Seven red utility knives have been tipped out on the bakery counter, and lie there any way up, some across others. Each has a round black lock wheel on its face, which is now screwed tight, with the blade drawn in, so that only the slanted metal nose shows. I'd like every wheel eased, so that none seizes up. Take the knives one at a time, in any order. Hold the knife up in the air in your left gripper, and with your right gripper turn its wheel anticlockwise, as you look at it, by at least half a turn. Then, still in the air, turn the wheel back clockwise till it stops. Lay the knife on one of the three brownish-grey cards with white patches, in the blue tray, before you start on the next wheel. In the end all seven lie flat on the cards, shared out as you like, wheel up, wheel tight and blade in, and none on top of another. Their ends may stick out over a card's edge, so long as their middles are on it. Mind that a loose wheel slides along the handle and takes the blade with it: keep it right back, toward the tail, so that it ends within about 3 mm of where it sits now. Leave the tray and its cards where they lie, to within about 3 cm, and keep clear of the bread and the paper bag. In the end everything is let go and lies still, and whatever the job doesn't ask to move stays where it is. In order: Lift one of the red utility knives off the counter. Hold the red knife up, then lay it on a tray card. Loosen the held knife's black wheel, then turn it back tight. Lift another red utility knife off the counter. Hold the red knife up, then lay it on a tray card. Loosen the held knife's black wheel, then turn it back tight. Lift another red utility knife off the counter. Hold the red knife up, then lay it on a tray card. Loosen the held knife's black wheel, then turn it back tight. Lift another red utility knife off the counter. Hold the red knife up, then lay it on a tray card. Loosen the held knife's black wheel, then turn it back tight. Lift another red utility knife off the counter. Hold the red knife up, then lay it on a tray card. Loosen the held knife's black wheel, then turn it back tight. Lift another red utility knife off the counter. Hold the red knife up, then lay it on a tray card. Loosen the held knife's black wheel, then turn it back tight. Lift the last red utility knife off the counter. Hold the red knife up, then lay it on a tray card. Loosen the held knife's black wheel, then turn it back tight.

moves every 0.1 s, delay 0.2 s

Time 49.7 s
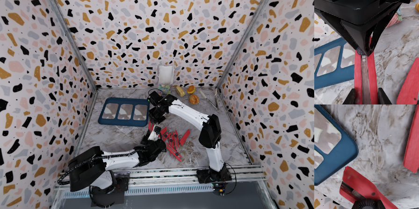C552 R495688360466594507574531440021 L493690345497534594591540488028

R499498502531420493500
R500498502531418493500
R500498502531418492500
R500498503531418492500
R500499503531418492500
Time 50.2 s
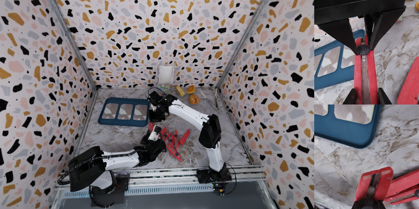C552 R496689360466594507589530535021 L493690345497535594590541488028

R500498504531418492500
R500499504531418492500
R501499505532418492500
R501500505532418492500
R501500506532418492500
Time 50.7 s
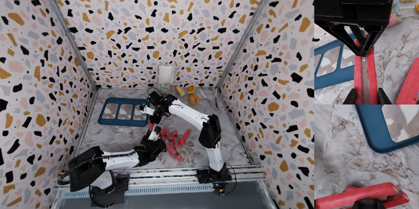C552 R495688361466594506518500598021 L494690345497534594591539488028

R501500506532419492500
R501500507526433494500
R501500507521448495500
R501500507515465497500
R501499508510476498500
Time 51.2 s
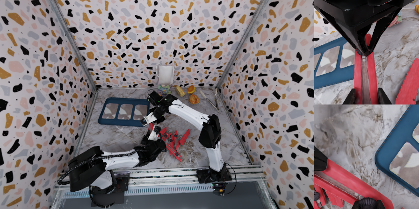C552 R495688361466594506436472572021 L494690345497534594592538489028

R501500508507486499500
R501500508504492499500
R501500508503496500500
R501499508
R501500508
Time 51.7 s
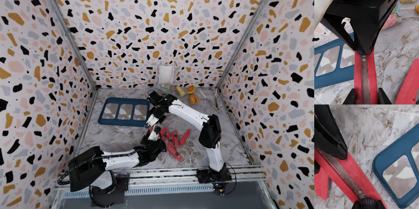C552 R495688361466594506423469555021 L494689345497534594592538489028

R501500508
R501500507
R501500507
R501500507
R501500507
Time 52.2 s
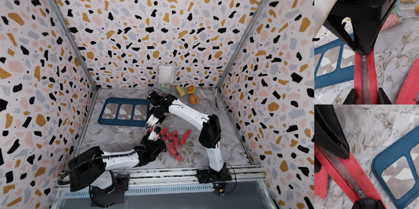C552 R495688361466594506422468553021 L493689345497534594592539489028

R502501506
R502500505
R502500505
R501500505 L501501499
R502501505
R501500505
R501500505
R501500505
R501501505
R501500505
R501500504
R501500504
R501500504
R501500504
R501500504
R501500504
R501500504
R501500503
R500500503
R500500503
R501500503
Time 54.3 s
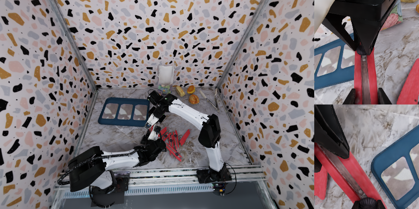C552 R494688361465594505422468554021 L493689345497534594591539489028

R501500503
R501500503
R500500503
R501500504498509500500
R501500505495516501500
R501500505488535502500
R501500505482551504500
R501499504477563505500
R502499504475569505500
R502500504474572506500
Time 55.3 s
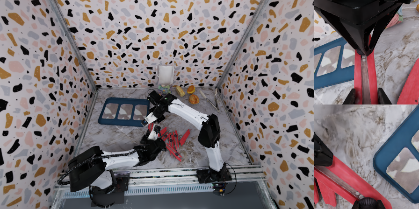C552 R494688362465593505450477583021 L493689346497535594592539489028

R503500504473574506500
R503499504472575506500 L501501498
R502499504472575506500 L501501498
R502499504472575506500 L500501498
R501498504472576506500
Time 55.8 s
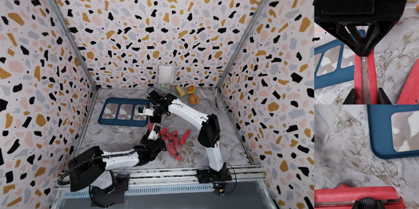C552 R495688361464593505532507595022 L493690346497535594591539489028

R501498504473575506500
R501498504473575506500
R500498504473575507500
R500497504473575507500
R499497504473575507500
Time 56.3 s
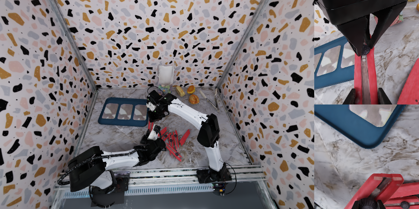C552 R495688361465594505590532528021 L493690346497535594591539489028

R499497504473574507500
R498497504474574507500
R498497504474574507500 L501500498
R496496503479562506500 L501500498
R494495501483549505500 L501500498
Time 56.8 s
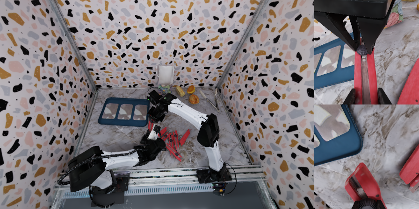C552 R495688361466594505573530439021 L493690346496535594591539489028

R494496501490531503500 L501500498
R495496501495518502500 L501501497
R495495501499510502500 L502500497
R494495501500506502500 L502500498
R494495501501504502500 L502500498
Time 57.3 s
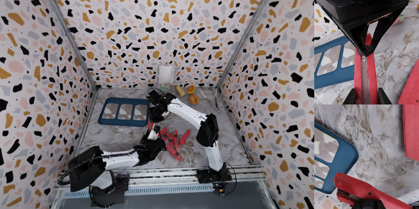C552 R494688361466594505543520412021 L493690346496535594592539489028

R494495501501503501500 L502500498
R494495501501503502500 L502500498
R494495501502503502500 L502500498
R494495501502503502500 L502500498
R495495501502502502500 L502500498
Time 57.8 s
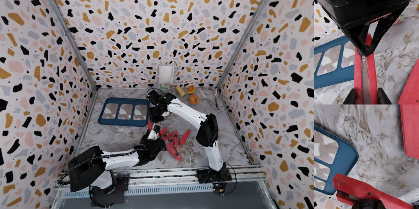C552 R494688361467594504542519411021 L493690346496535594592539489028

R494495501502502502500 L502500498
R494495501502502502500 L502500498
R495495501502502502500 L502500498
R494495501501505502539 L502500498
R494495501500508502539 L502500498
R493495494498505502523 L503499498
R488499473492498501500 L504496500502500497490
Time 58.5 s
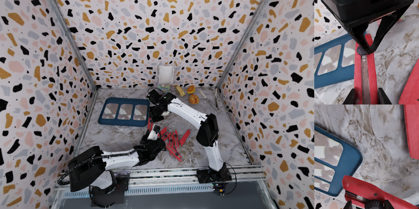C552 R496687368467593515533526409059 L492691345495536593590541488028

R484503461488493501500 L503495502502499496490
R483504457487492501500 L503494503502499496490
R485505452487491500500 L503494503502499497490
R487506448486491500500 L503495502502499497490
R490497447486490500500 L502495502502499497490
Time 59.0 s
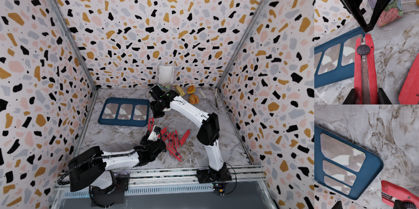C552 R497685373467592522526531409060 L493691345496536593590541488028

R493488446486490500500 L501496502
R498475446486490500500 L501497501
R501463446487490501500
R513471452487489501500 L488501508500498495490
R524486455486489500500 L476504516500497491490
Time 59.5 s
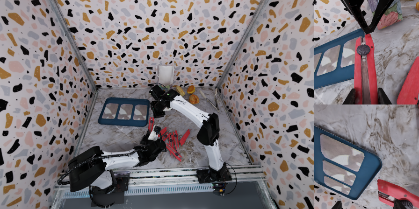C552 R497680373467592522525531408060 L493690345496535594591540489028

R535498461485489499500 L465507522499497488490
R536504464485488500500 L462506524499498487490
R531506465485487501500 L469502523500501486490
R512504459491471500500 L474501523500503486490
R495500456497456499500 L475502523500505487490
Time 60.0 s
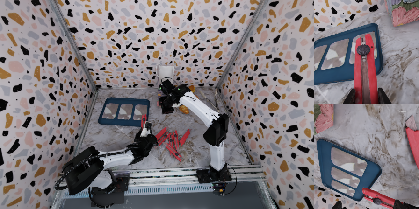C552 R515677377471593522524529407060 L478693353490536593596529498028

R483499452502444498500 L475502523500506488490
R479499451504439497500 L476501523501507489490
R480499451505437496500 L477500523501508490490
R480497452505436496500 L478499523502508491490
R480497452506435496500 L479501523502509492490
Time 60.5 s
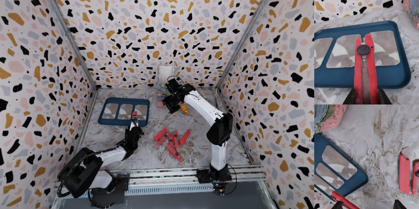C552 R519678378471593522564536432060 L462696362490540591598517503028

R480497452506435496500 L479504523501509493490
R480497452506435496500 L479505523501509494490
R480497452506435496500 L479502524502510495490
R480497451506434496500 L479497527503510495490
R480497452506434496500 L479492531505510495490
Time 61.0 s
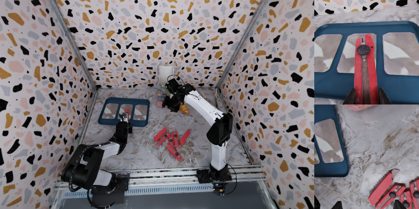C552 R520678378471593521594532490060 L446702370491544589599510505028

R480497452506434496500 L479487534507510495490
R480497452506435496500 L479487534507510496490
R480497452506435496500 L479489532506510497490
R481497452506435496500 L478489532506510498490
R481497452506435496500 L476490531506510498490
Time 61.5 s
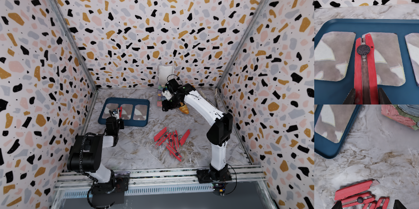C552 R520678379471593521583514555060 L431705379493546588600505506028

R481498452506435496500 L475491530506510499490
R480497452506435496500 L474492530505510499490
R480497452506435496500 L475493530505511499490
R480497452506436496500 L475494529504511500490
R480497452506435496500 L474497527503510500490
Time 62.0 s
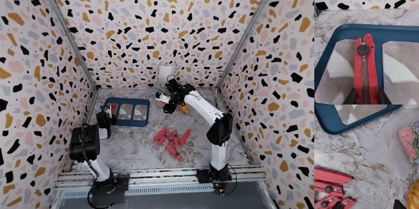C552 R520678379471593521533490594060 L417706390495545589600502504028

R481497452506435496500 L474500525502510500490
R481497452506435496500 L474501525501510499490
R479509448499447495500 L486507516501509499490
R476520443492458495500 L498512508501509499490
R474533437487466493500 L508514502501509499490
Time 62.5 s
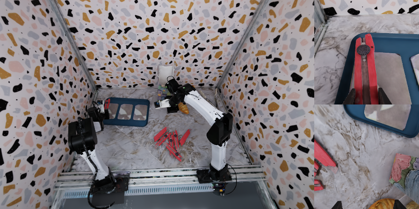C552 R520678379471593521471471591060 L402708400496544590600502503028

R473543434483470492500 L508510502503508500490
R477537440482477494500 L508499503505508500490
R480535444482481495500 L507494504506507501490
R481539443481481494500 L508495503505507501490
R480544440480479492500 L507498503505507501490
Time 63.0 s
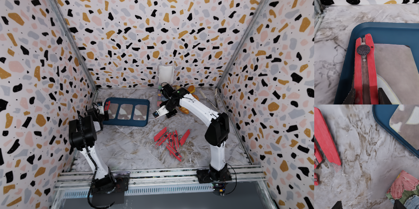C552 R516687374477596515448475582060 L402715400499547588600501501028

R480538441479481494500 L507498502504507500490
R482537440479482494500 L507498502504507500490
R487526444480485496500 L508497501504507500490
R487525443480485495500 L508498501504507500490
R486527441480485495500 L508498501504507500490
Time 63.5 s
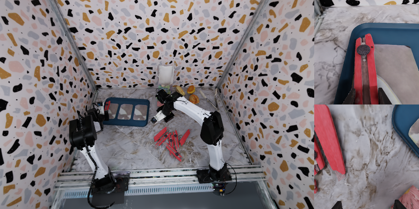C552 R513696371484598510438482576060 L402715400499546589600502501028

R486528440479485495500 L508498501503507500490
R487526440479486495500 L508498500503506500490
R489523442480487496500 L508499500503506499490
R490522442480488496500 L507499500503506499490
R491521442480488496500 L507499500503506499490
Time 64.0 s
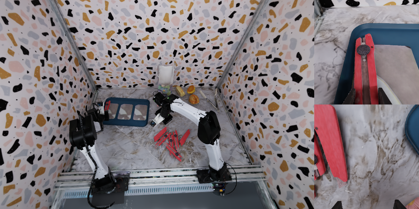C552 R512702369488599507432486572060 L402716401499545589600502501028

R491521442479488496500 L507499500502506499490
R491522441479488495500 L505499499502504500490
R492519442479489496500 L502499499
R492515443480490497500
R493511444481491497500
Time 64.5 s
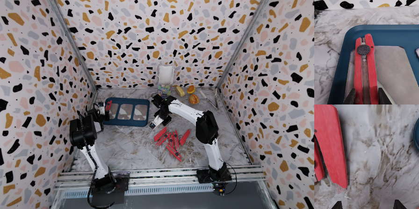C552 R511706369490599506429489570060 L405716401504543590600501495028

R493510445481491498500
R493510445481491498500
R493511444480491498500
R494509448481492498500
R498505458483495499500
